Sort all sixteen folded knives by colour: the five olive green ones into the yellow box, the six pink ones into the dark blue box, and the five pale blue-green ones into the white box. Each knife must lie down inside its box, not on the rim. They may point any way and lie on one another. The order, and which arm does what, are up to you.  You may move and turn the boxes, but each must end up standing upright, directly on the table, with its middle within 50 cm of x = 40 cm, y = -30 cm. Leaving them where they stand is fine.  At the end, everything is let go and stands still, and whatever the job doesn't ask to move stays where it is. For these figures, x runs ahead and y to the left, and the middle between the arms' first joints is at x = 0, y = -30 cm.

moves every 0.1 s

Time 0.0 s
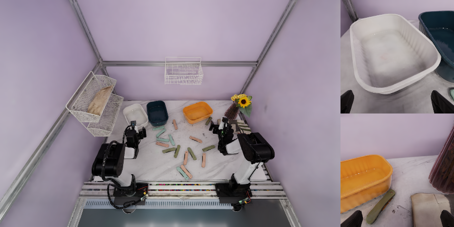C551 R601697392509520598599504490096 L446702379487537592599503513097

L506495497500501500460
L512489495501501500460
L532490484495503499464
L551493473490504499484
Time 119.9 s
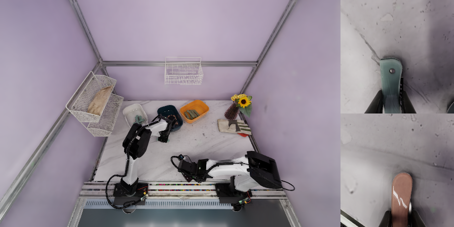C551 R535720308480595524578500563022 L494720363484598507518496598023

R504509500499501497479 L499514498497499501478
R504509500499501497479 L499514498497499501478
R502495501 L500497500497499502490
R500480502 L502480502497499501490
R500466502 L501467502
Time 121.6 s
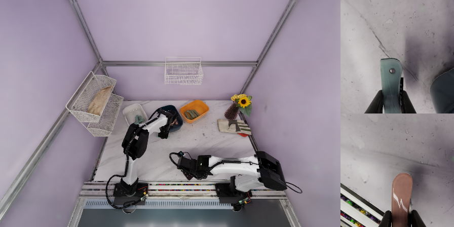C551 R535708308484596523578498563023 L495708364483598504517499599023

R499498501
hold
hold
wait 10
R498494506 L495493505501502501490
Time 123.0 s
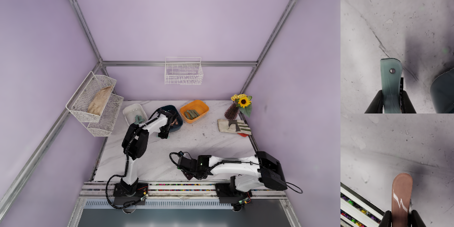C551 R535708308483596523578499563023 L495708364483598504517499598023

R496487512501501501490 L491484509502504500490
R490471535503503502490 L474469523502510502490
R487459555504504502490 L457455536501516503490
R484466572505505501490 L440456547501521505490
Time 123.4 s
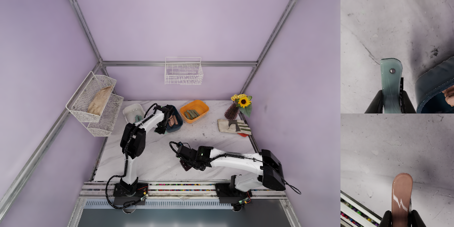C551 R530695321477593529582502557023 L488699373484598509524495597023

R484484576505503498490 L432466547500525507490
R486506573503502495490 L432486543497529509490
R485515572503501496490 L435500543495531510490
R480512575504502499490 L438506547496532509490
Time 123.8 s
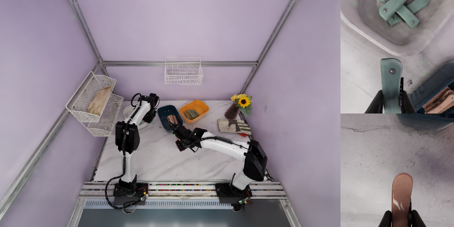C551 R526693347481592534587499550023 L466692389481597515544494590023

R475508579506502502490 L438506550497532508490
R472505581506503503490 L438505553499533507490
R473507581506503503490 L439506556501533506490
R474509581506504503490 L446519550500531505490
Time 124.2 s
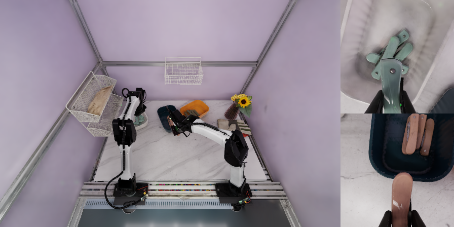C551 R518691374480588542590500544022 L444693405479596520565498576023

R476512580505504502490 L454531545499529504490
R478514576504505501490 L473544530498522502490
R481516572503505500490 L488551522499516501490
R489527550501503498490 L499541514500511499490
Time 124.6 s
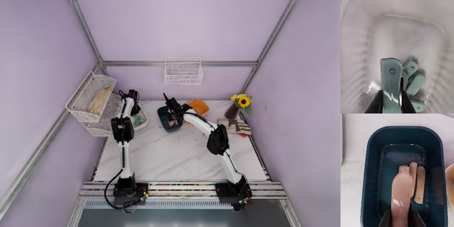C551 R509689401477582552592502538022 L433705412479596519577504564023

R496538530498502497490 L503531513502507499490
R503557508495500494490 L503518513503505498490
R502565502495500494490 L503511511503503498490
R500561500496499496490 L503505509503503498520
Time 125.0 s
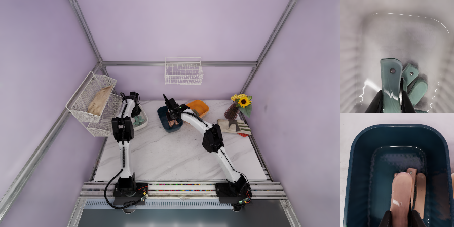C551 R509700405480585550593500537022 L433709413480596520579504561023

R499552502497499497490 L503501508504502498520
R497536504 L508485507506504499518
R497527505 L514468505508507499500
R498519503500500499521 L532454500508514499500
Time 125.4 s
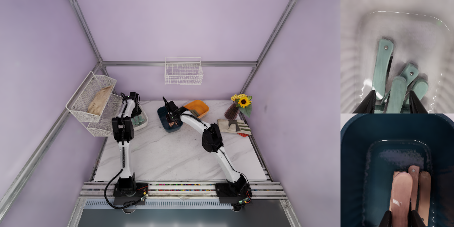C551 R509705405480585550593500537023 L434709413480596521581504559041

R499515502500500499521 L549443496508521499500
R502497498502500501518 L549453496506520499500
R505478494504500503500 L541472495502517498500
R519470476504500502500 L522491496499510498500
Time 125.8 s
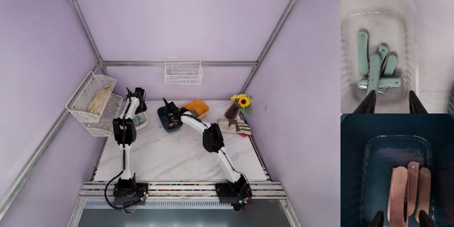C551 R511706403481585549593499537042 L448695412484594529590502544041

R528458464505500503500 L509499497499506498500
R536459456504500503500 L502498499500503498500
R536466457504500503500 L502498501501503498500
R525488470 L502497501501502498500
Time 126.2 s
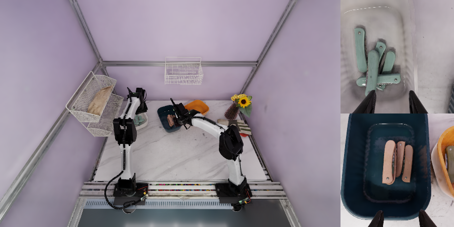C551 R523692388480584550593500537042 L449696411485595528591502542041

R516507480500501499500 L502497501
R505515494 L502497501
R502516498 L501497501
R501511500 L500497501
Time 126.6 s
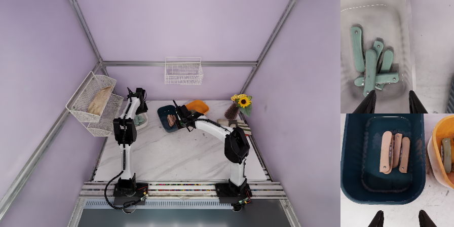C551 R526692385480584550593500538042 L450696411486595528591501540041

R500510500 L499496502
R501511500 L499496502
R501510500 L499496502
R500507500 L500496502
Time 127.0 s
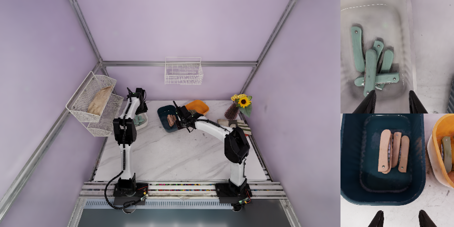C551 R526694385480584550593500537042 L450696411487595528591501540041

R499504500 L500496502
R499504500 L500497502
R500505499 L500498501
R501505499
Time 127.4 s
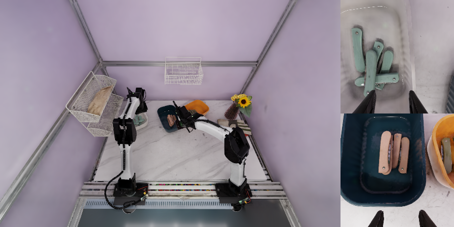C551 R526694385480584551593500537042 L450695411487595529591500540041

R501504499
R500503500
R500503500
R500502500
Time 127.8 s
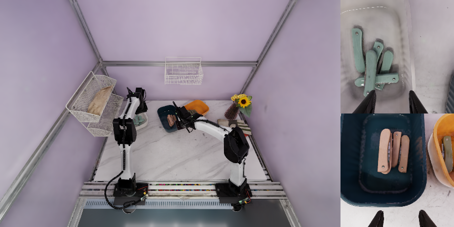C551 R526695385481584550593499537042 L450695411487595529591500540041

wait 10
R500498501
R499498501
R499498501
R499498501
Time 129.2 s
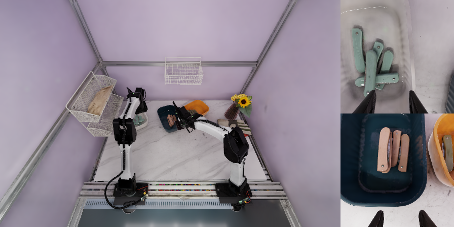C551 R526695385481585550593499537042 L450695411487595529591500540041

hold
hold
hold
hold
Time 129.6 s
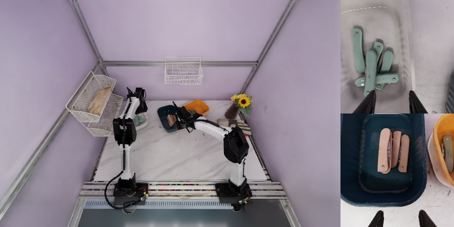C551 R526695385481584550593499537042 L450695411487595529591500540041

hold
hold
hold
hold
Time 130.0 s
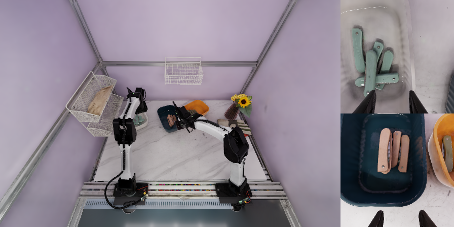C551 R526695385481584550593499537042 L450695411487595529591500540041

done
